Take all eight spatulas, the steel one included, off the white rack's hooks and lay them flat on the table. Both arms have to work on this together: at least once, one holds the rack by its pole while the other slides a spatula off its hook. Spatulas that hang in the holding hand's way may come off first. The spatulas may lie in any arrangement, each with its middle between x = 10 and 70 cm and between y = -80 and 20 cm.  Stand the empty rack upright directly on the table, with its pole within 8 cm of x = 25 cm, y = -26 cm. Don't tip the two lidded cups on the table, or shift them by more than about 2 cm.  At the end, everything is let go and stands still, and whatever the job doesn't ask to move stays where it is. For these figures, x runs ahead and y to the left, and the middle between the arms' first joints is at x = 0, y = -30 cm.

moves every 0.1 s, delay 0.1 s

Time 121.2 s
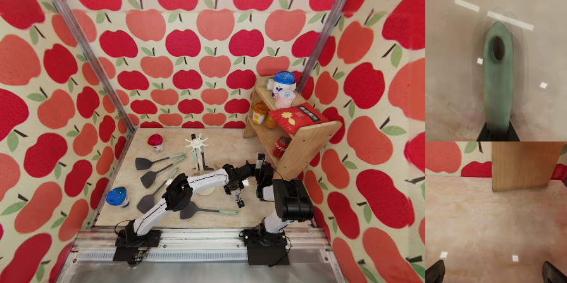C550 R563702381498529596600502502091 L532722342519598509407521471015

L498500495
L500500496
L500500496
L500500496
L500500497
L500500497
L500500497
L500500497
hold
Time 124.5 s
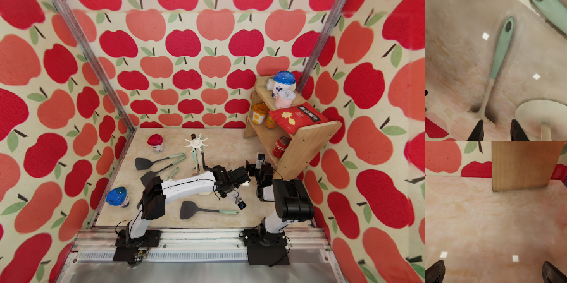C550 R563702381498529596600502502091 L522692333523591533424538448027

R493497501500497501500 L493445503518467464500
R486493501501494501500 L494444503516468461500
R467484503502485503491 L492443502513470458500
R450474506504477505491 L489444502512471456500
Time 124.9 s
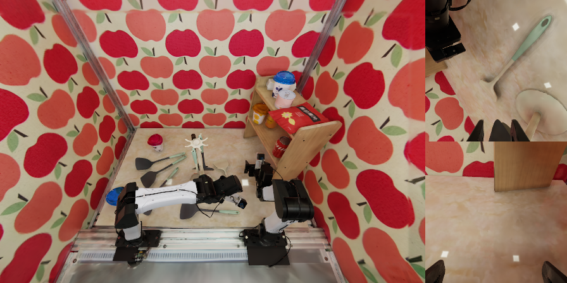C550 R561701381495529596600502504089 L517677330536576555455565439027

R434461504506468507487 L486445502509472455500
R425454498506462508491 L484445502508473454500
R423449488505459509487 L481447503506474453500
R424446480504457508491 L477449503504475452500
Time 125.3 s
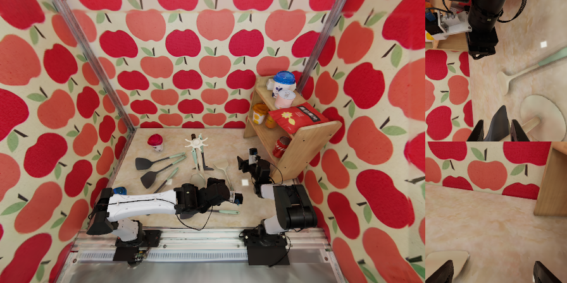C550 R542688383466519592594506534073 L511663328547555569498579439027

R430444470504457508486 L472452504503476452500
R435443463503456507491 L469454505502477451500
R443442454503457506487 L465457505500477451500
R449440447503457505491 L463460506499478450500
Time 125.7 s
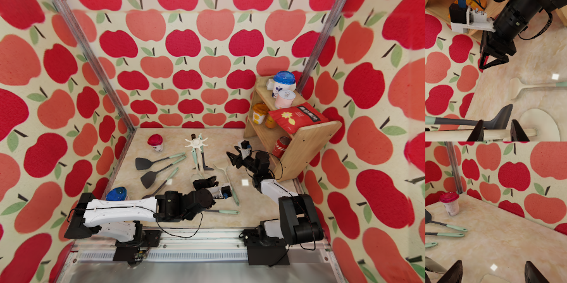C550 R521667377431507572572507569056 L502652327550534579541572444027

R460444441503459504488 L459464506498478450500
R469449438502462502492 L455468507497479450500
R478461444500467501491 L454474507497480452500
R482469450499472500495 L454479507496481454500
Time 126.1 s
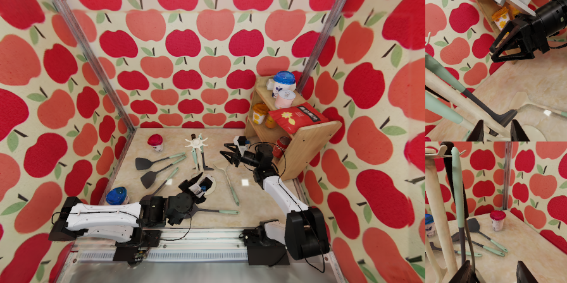C550 R510648364411498545545501589042 L491645327547517587572549451027

R487481463497479500500 L460484507497483461500
R491489472497484500500 L465488506497485466500
R495495483496490500500 L475491504498489474500
R498498489496494500500 L481495503498491480500
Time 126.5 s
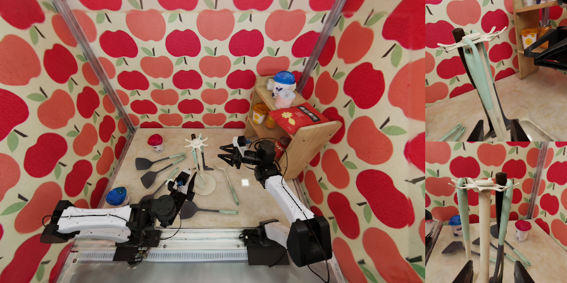C550 R505639351403497522522499597038 L478639329536504593592515463027

R499497493497496500500 L488496502499494487500
R499497495497498500500 L492499501500495492500
R499497496498498500500 L494501501500496495500
R499497496 L495502501500497496500
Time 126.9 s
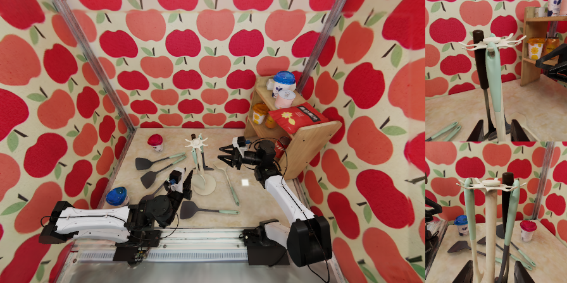C550 R505639350402497519519500598038 L475638329533501595594504467027

R499497496 L496502501500497497500
R499498497 L496502501500498497500
L497501500500498498500
L498500500
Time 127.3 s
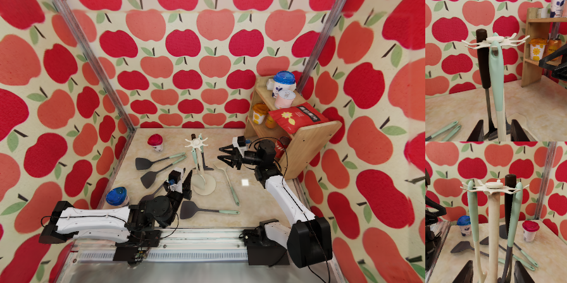C550 R505638349402497518518501598038 L474638330531500595595502469027

hold
hold
hold
hold
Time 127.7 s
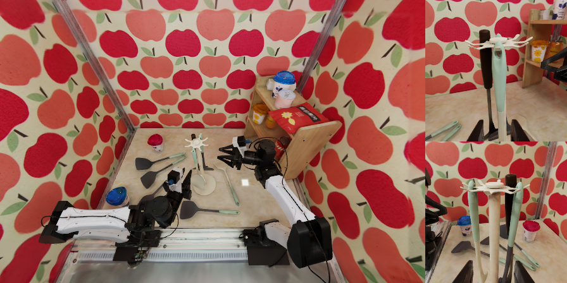C550 R505639349402497518518502598038 L473638330530500595595501470027

hold
R498504501
R496508501
R489519503
R484531505
R477546509
R474553513499504499500
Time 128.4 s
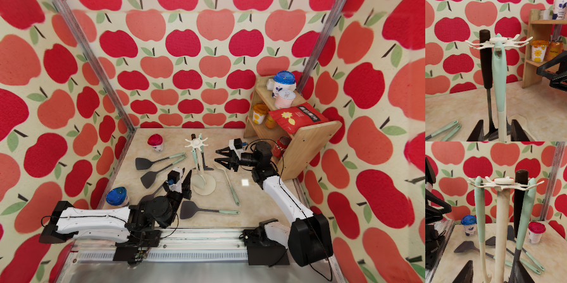C550 R500643347401497514514501599038 L473638330530500595595501470027

R472546514502506500500
R471537514504506500500
R470522514506506501500
R470513515506506501500
